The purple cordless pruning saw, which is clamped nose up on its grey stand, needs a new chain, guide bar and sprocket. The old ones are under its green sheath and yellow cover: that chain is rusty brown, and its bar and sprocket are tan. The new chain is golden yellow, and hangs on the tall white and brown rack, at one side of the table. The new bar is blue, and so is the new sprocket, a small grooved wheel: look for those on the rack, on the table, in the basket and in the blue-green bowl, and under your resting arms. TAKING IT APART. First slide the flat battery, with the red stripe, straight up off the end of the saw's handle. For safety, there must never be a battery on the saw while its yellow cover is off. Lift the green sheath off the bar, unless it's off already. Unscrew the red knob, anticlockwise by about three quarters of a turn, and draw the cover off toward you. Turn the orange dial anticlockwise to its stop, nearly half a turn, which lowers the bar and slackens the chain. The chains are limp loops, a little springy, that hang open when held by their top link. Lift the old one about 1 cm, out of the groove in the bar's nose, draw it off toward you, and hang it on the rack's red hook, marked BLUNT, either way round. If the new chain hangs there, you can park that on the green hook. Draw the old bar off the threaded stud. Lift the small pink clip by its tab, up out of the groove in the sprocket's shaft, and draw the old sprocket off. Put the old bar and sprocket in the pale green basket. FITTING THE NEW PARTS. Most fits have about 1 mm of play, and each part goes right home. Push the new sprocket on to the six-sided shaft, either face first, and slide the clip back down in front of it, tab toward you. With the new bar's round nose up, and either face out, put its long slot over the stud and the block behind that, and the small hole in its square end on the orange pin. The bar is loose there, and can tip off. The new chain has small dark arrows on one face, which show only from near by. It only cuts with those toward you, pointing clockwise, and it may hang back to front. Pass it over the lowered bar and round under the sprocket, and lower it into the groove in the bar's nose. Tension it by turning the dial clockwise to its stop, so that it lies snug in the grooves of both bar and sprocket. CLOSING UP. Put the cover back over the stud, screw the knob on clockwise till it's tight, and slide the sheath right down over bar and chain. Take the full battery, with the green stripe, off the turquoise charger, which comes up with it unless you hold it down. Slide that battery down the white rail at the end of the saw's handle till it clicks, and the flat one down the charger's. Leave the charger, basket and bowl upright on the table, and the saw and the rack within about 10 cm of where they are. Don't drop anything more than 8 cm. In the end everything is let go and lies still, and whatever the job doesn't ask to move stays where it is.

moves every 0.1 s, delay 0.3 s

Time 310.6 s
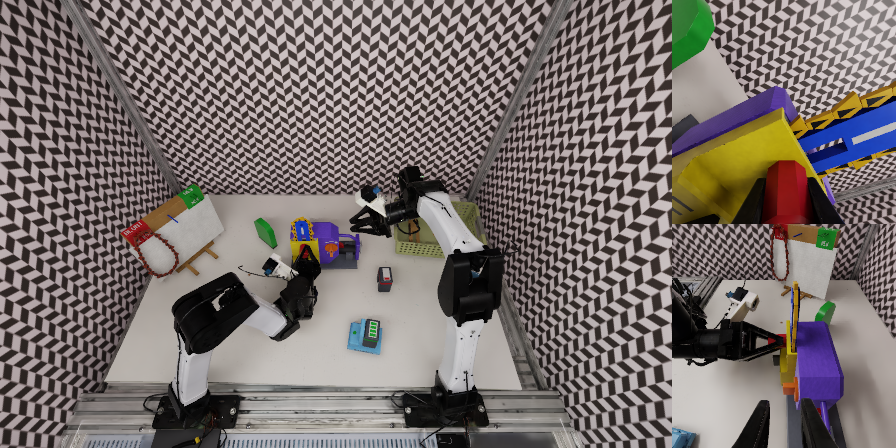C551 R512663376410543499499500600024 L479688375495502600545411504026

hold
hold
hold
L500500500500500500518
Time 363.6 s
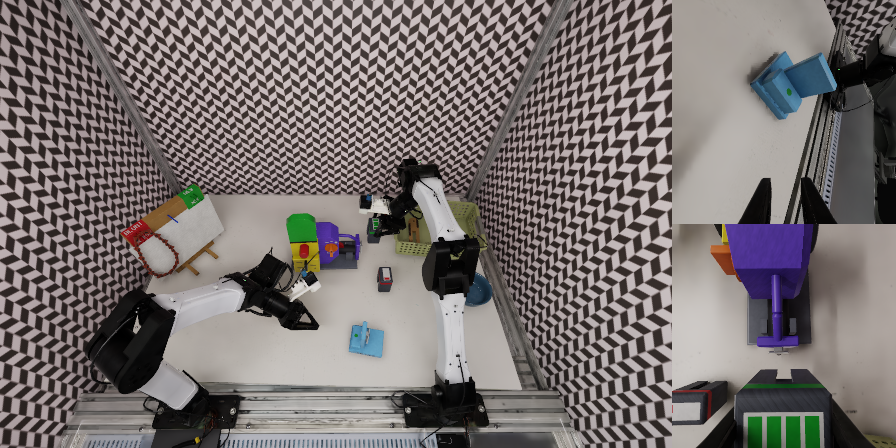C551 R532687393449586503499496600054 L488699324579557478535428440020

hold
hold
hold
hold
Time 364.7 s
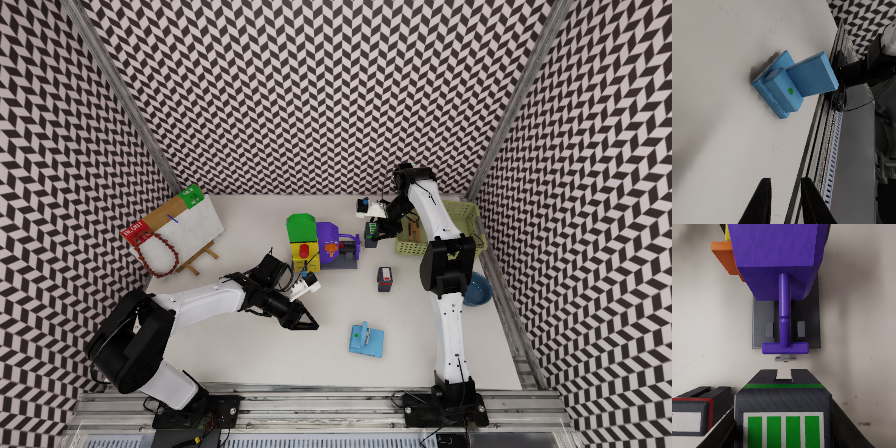C551 R531690391449586499498500600054 L488699324579557479536428440020

R494500502
R495500503
R496499503
R500500500500500500490
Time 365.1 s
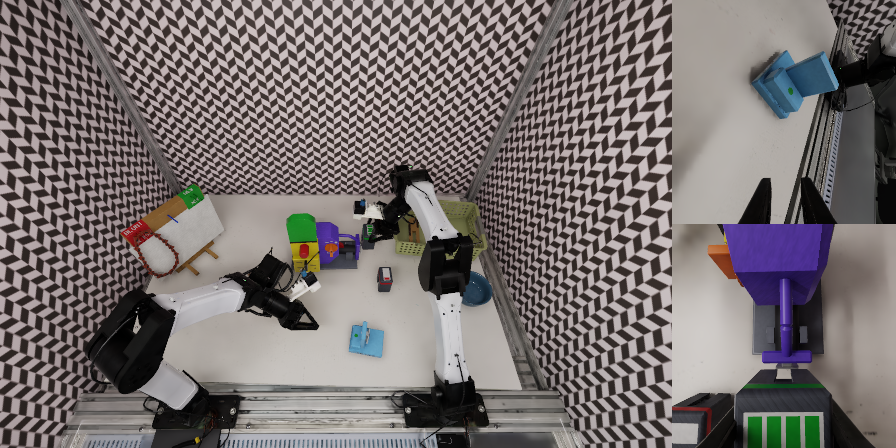C551 R528692391449586498498501600054 L488699324579557479536428440020

hold
hold
hold
R499497503501500500490
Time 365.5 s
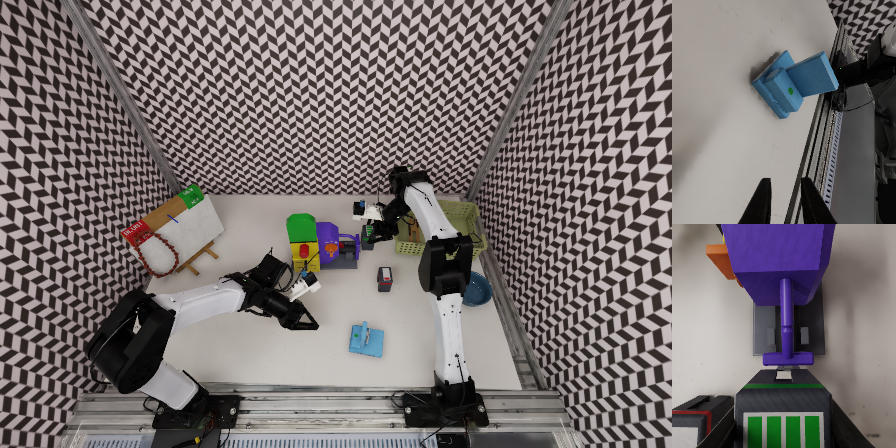C551 R528692391449586498499501600054 L488699324579557479536428440020

R498495504502501500490
R497492506503501500490
R496490507504501500490
R496491506504501500490
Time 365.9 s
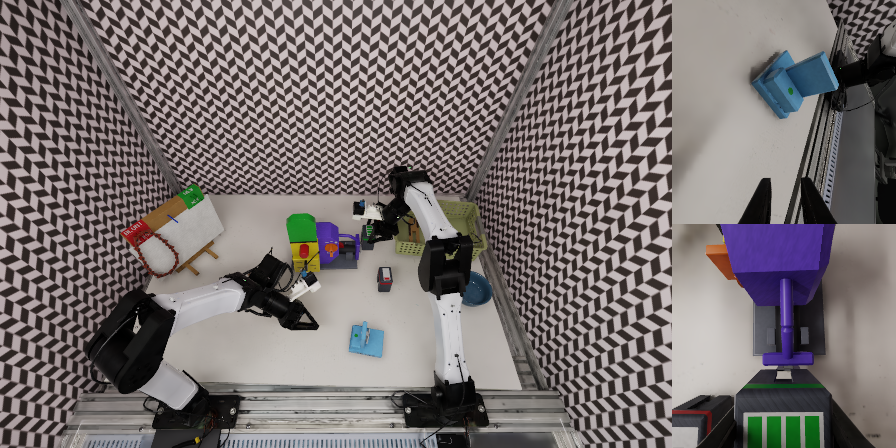C551 R528692391449586498499502600054 L488699324579557479536428440020

R498493504
R500495503
R501495503
R501495503
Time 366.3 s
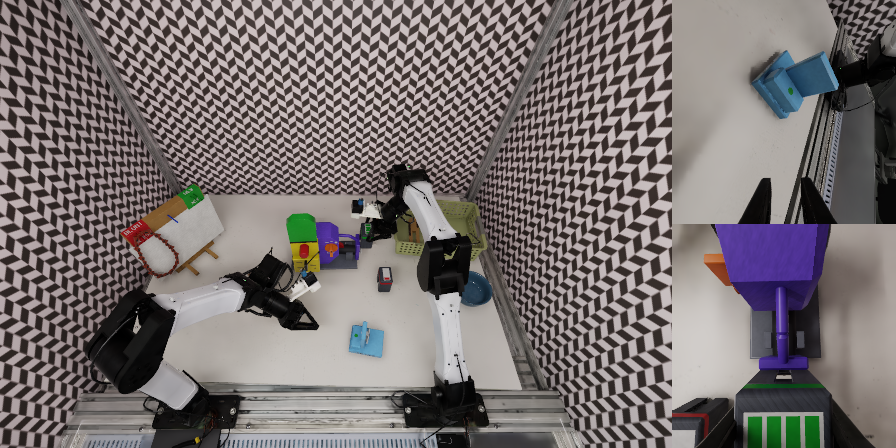C551 R527691392449586499499500600054 L488699324579557479536428440020

R501495503
R501495503
R501495502
R501495502
R501495502
R501495501
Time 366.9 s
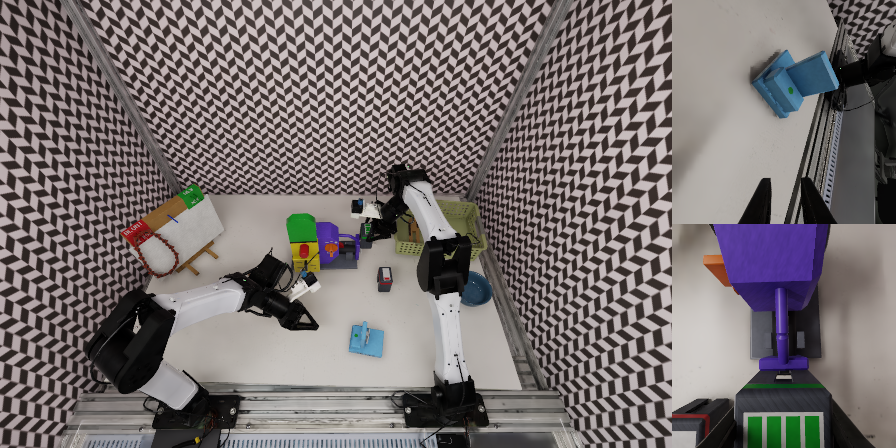C551 R527691392449586499499500600054 L488699323579557478536428440020

R501495501
R501496501
R501496501
R501496501
R501496501
R501496501
R501497501
R501497500
R501498500
R501498500
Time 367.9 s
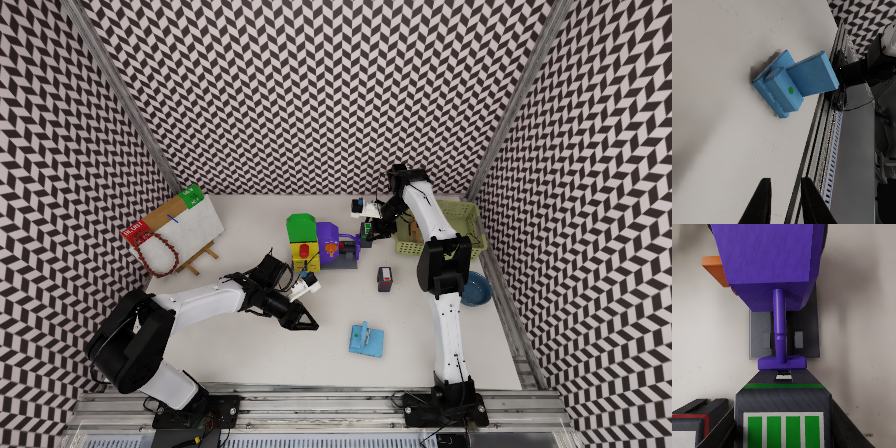C551 R527691392449586500500500600054 L488699323579557478536428440020

R500498499
R500498499
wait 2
R500503499
R501503499
R500504499
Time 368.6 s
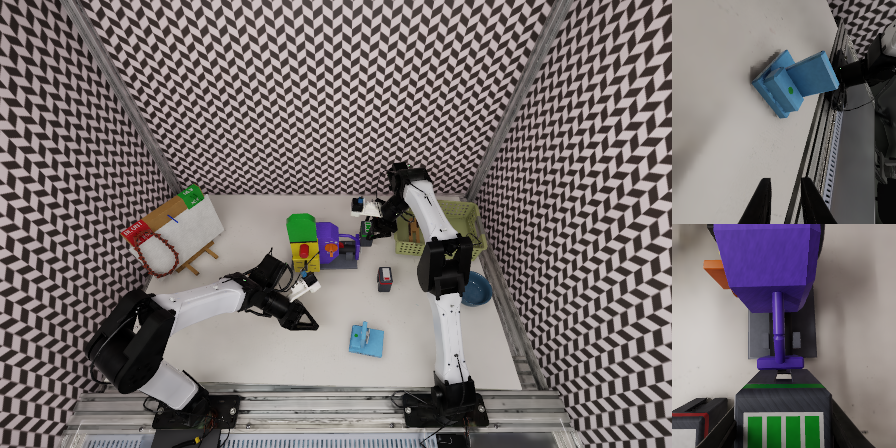C551 R527690392449586501500498600054 L488699323579557478536428440020

R500506499
R501509499
R501512499
R501511499
R501509500
R500507501
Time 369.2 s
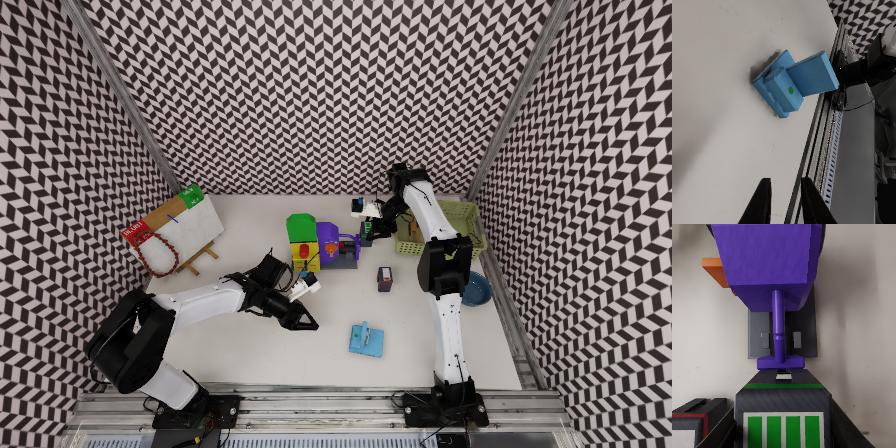C551 R527691392449586501500499600054 L488699323579557478536428440020

R500507501
R500508502
R500506501
R500505501
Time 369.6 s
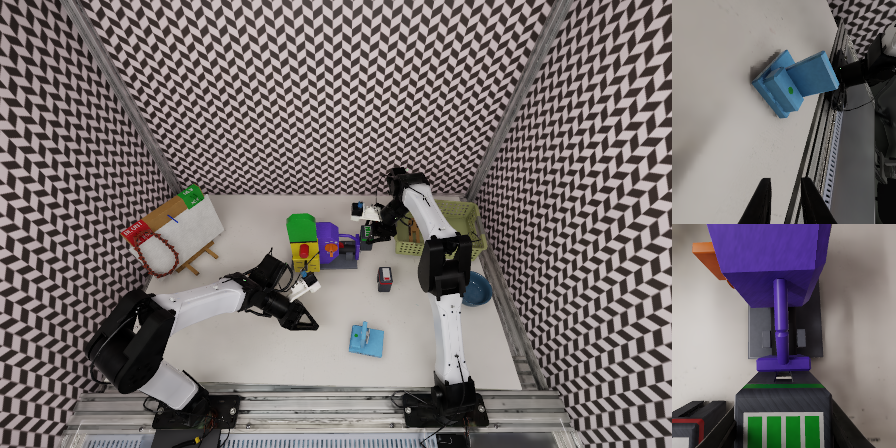C551 R527694392449586500500500600054 L488699323579557478536428440020

R500503501
R500503501
R500503501
R501502501
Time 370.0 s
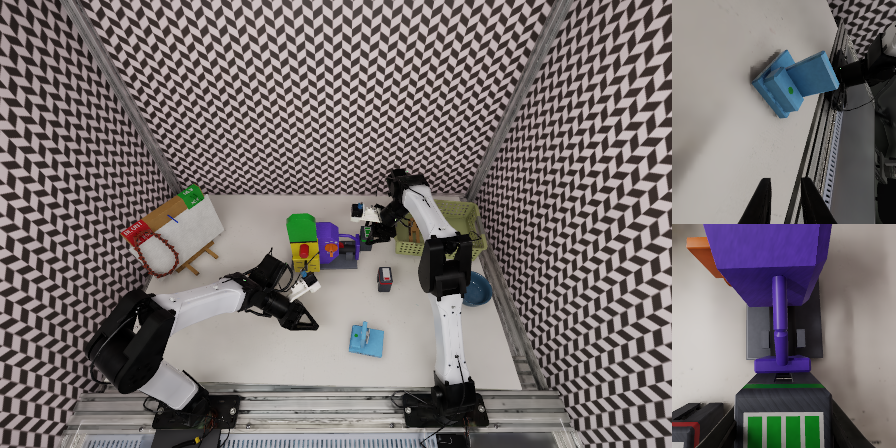C551 R527695392449586500500499600054 L488699323579557478536428440020

R501501501
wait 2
R500504501499500499506
R500507500
R500508500
R500511500498500498500
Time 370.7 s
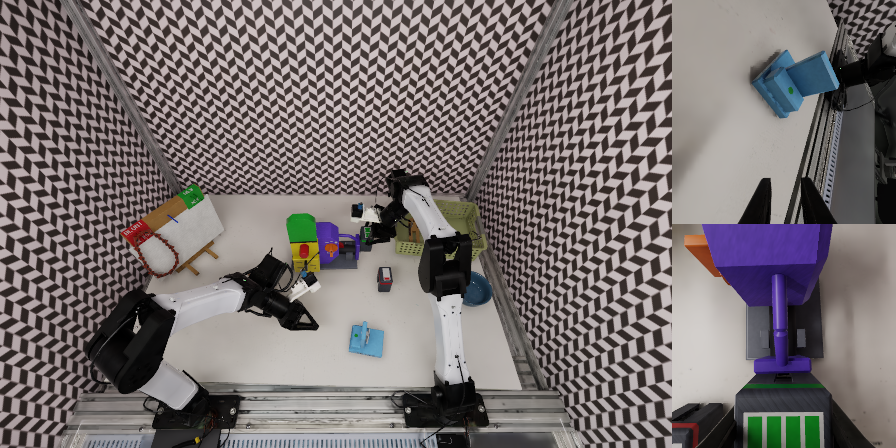C551 R527696392449586500500499600054 L488699323579557478536428440020

R500513500498500498500
R500514500498499497500
R501517500498499497500
R501520500498500497500
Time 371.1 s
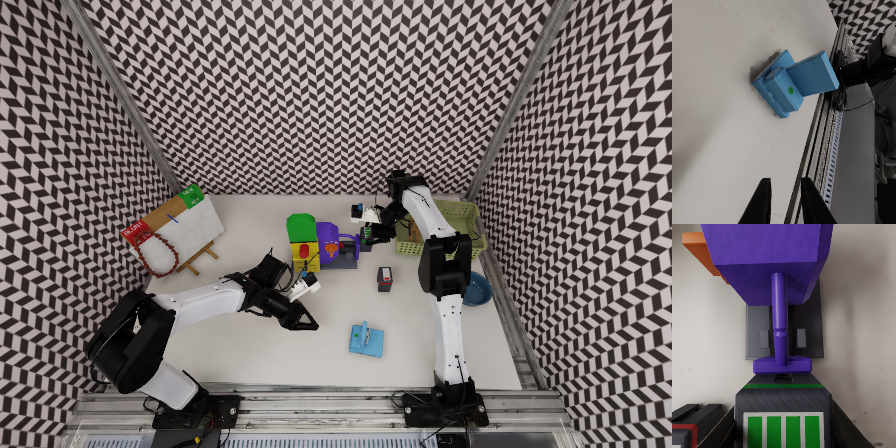C551 R527696392449586500500499600054 L488699323579557478536428440020

R501521500498500497500
R501522500498500498500
R501519500
R501518500
R501518500
R501519500498500498500
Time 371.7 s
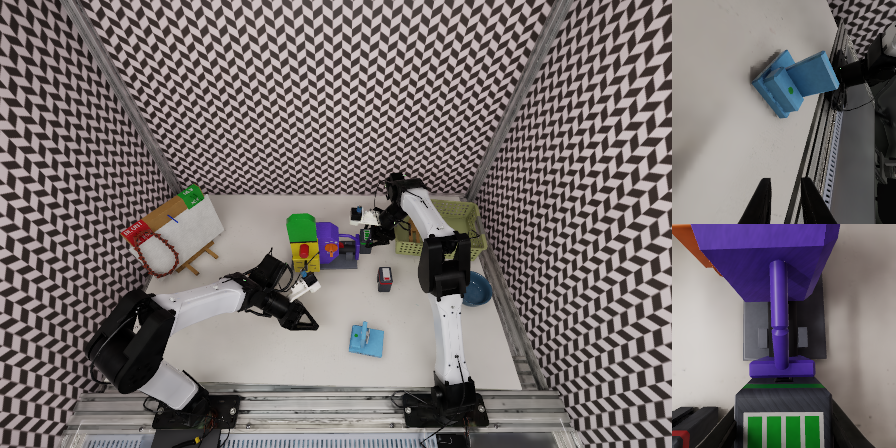C551 R527700392450586500499500600054 L488699323579557478536428440020

R501520500497500498500
R501522500497500498500
R501524500497500498500
R501526500497500498500
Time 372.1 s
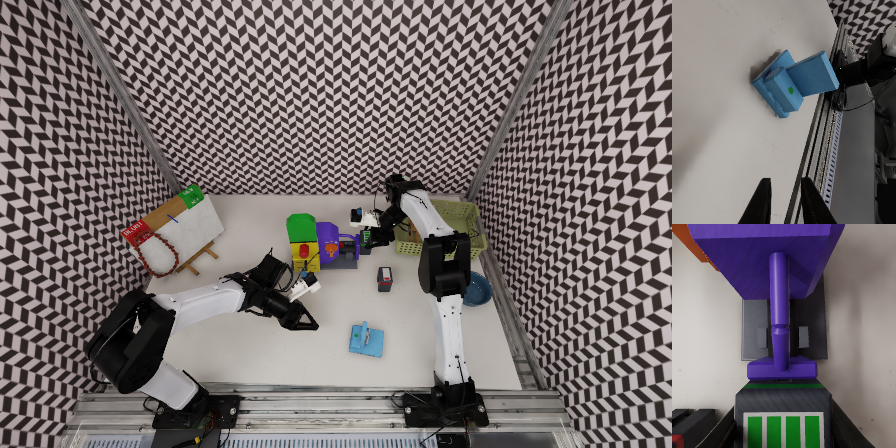C551 R527701392450586500499499600054 L488699323579557478536428440020

R501527500497501498500
R501528500497501498500
R501529500497501498500
R501531501496501498500
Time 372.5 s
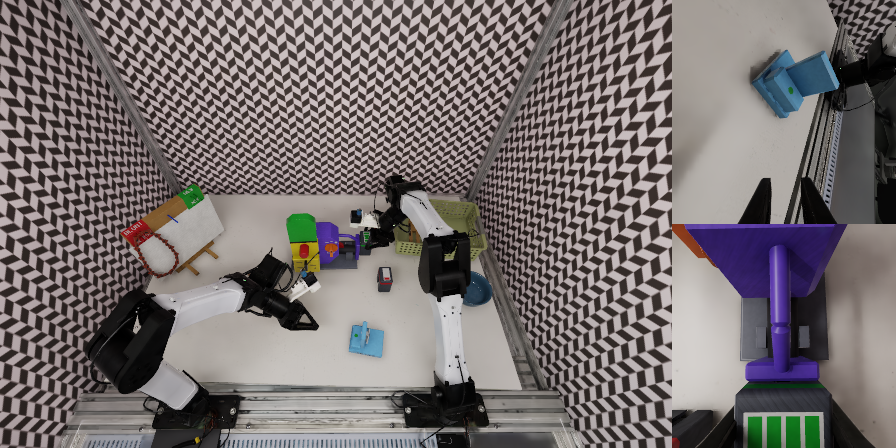C551 R527702392449586500498499600054 L488699323579557478536428440020

R501534501495501498500
R501536501495501498500
R501539501495501498500
R501542501495501498500
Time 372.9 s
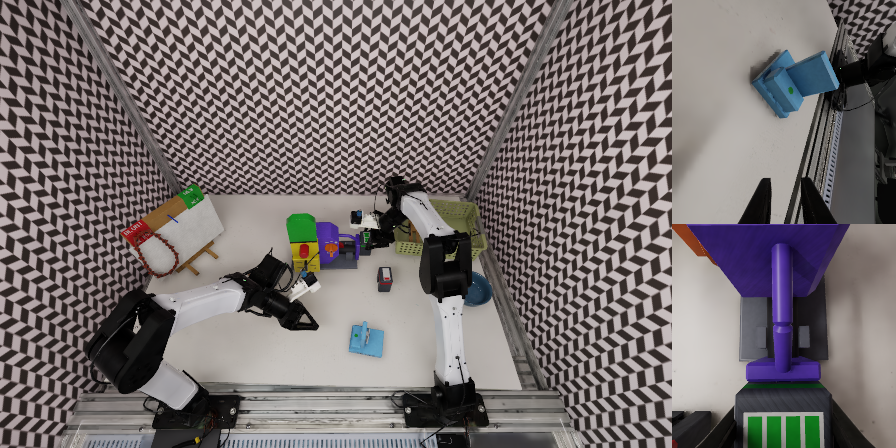C551 R527702392449586502498497600054 L488699323579557478536428440020

R501542501495501498500
R501539501495501498500
R502534501495501497500
R502533501495501497500
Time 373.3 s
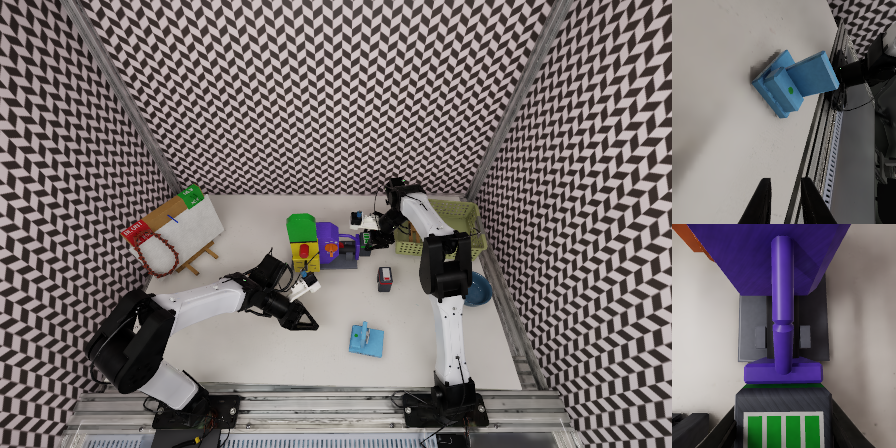C551 R527704392449586502498497600054 L488699323579557478536428440020

R502532501495501497500
R502532501495501497500
R502531501495501497500
R501529501495501498500
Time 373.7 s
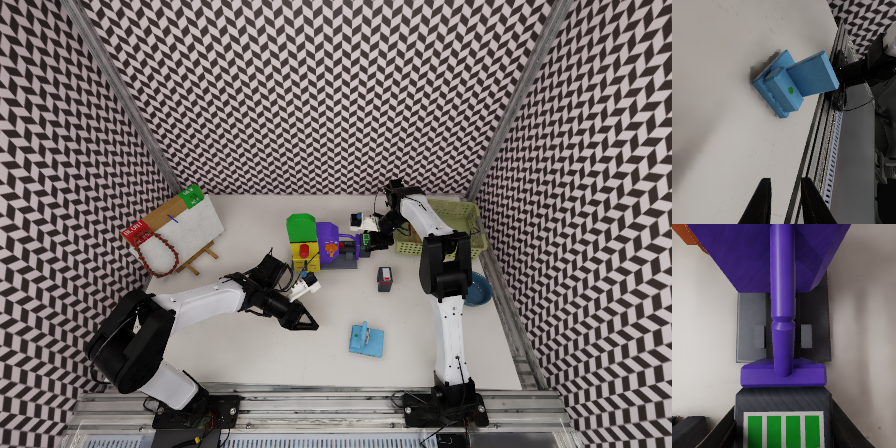C551 R527705392449586502498497600054 L488699323579557478536428440020

R501529500495501498500
R501525501495501498500
R502521501495501497500
R502517501495501497500
R502513500496501498500
R501508500496501498520
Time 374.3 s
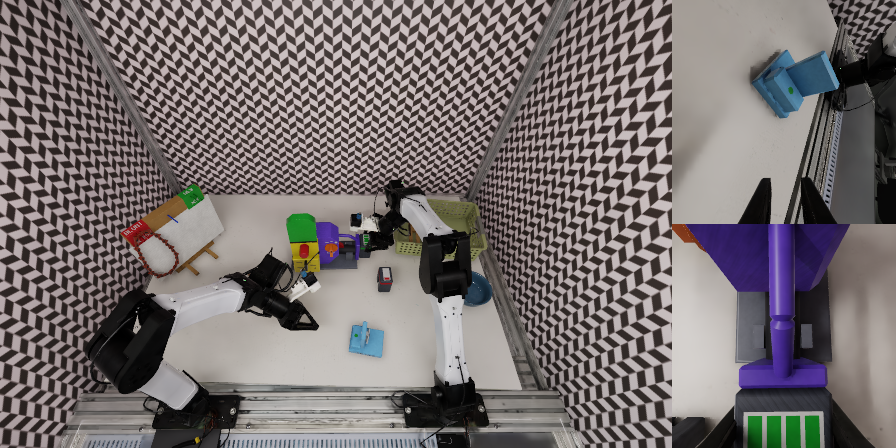C551 R527705392449586501498497600054 L488699323579557478536428440020

R500503500497501498520
R500501499496500498513
R499496497497500500500
R500490496
